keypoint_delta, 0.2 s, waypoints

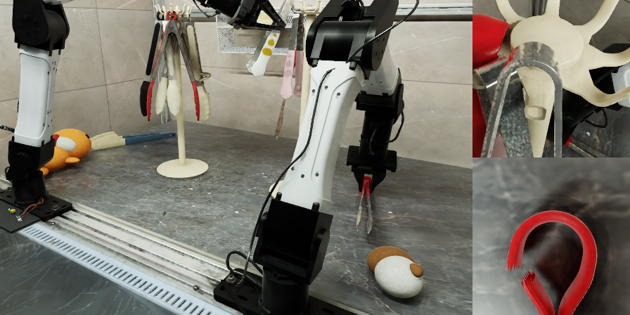R 304 354 771, 7 96 26, 94 2 -33, 20. L 81 0 753, 89 43 14, 21 -12 -97, 4. Camera 372, 0 34 94, 100 0 0

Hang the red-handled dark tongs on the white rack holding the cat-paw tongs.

R499441496516497500479497514 L505506500500497504502496495
